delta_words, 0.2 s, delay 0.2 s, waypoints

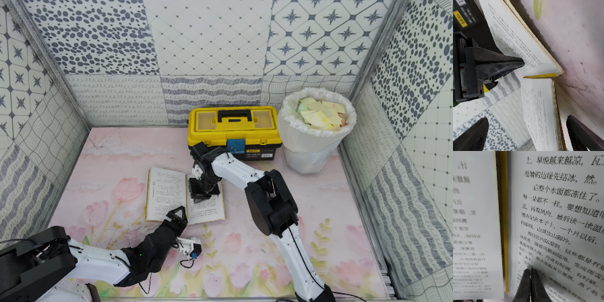R -108 859 470, -40 91 -11, 89 41 22, 0. L -166 815 380, 18 41 89, -50 82 -28, 82. Camera 884, 0 78 63, 100 0 0

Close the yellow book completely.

R right 8 down 12 near 5 tipnear 1 tipright 3 L left 3 up 11 away 6 tipaway 1 open 1
